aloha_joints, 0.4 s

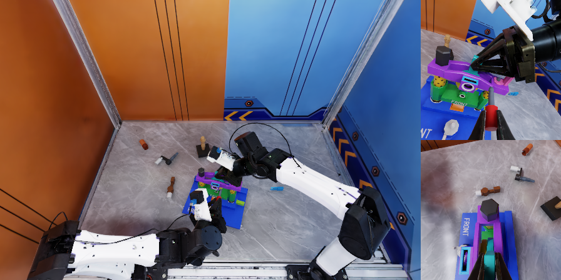R joints 40 94 77 -33 -24 -24, 288 27 196, 20 69 -70, 96 -28 0, 10. L joints -82 64 33 4 -59 -49, 176 35 208, 91 -35 -23, -23 -88 42, 14. Camera -135 49 872, 66 1 -75, 1 -100 -1
[-1.428, 1.115, 0.580, 0.073, -1.024, -0.859, 0.15, 0.704, 1.639, 1.346, -0.574, -0.421, -0.426, 0.11]

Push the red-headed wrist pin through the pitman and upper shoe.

[-1.392, 1.286, 0.409, 0.380, -1.034, -0.520, 0.00, 0.704, 1.639, 1.346, -0.574, -0.421, -0.426, 0.00]
